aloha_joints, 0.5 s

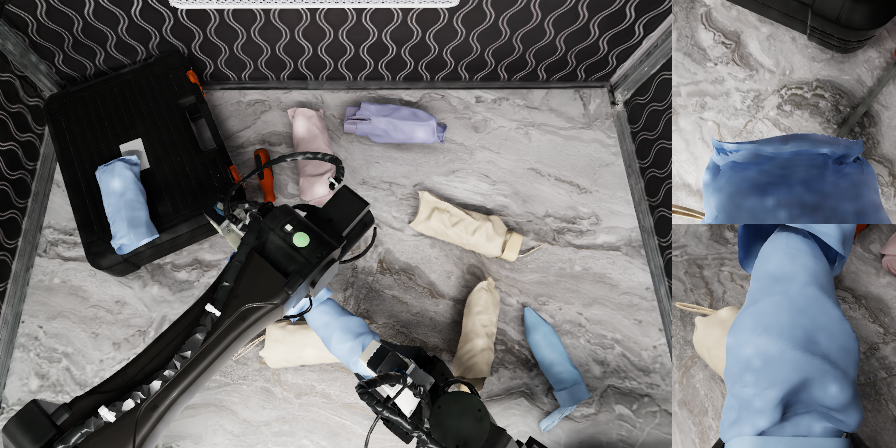R joints 51 61 27 -1 1 0, 211 -54 138, 54 62 -57, 76 -65 1, 52. L joints -41 121 108 -81 -27 -92, 350 103 142, 25 38 -89, 77 -63 -5, 55. Camera 205 -3 754, 32 0 -95, 0 -100 0
[-0.720, 2.107, 1.892, -1.406, -0.465, -1.604, 0.59, 0.892, 1.068, 0.472, -0.019, 0.024, 0.004, 0.55]

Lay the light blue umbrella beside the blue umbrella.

[-0.650, 2.064, 1.883, -1.380, -0.565, -1.553, 0.16, 0.890, 1.001, 0.443, -0.135, 0.013, 0.002, 0.12]
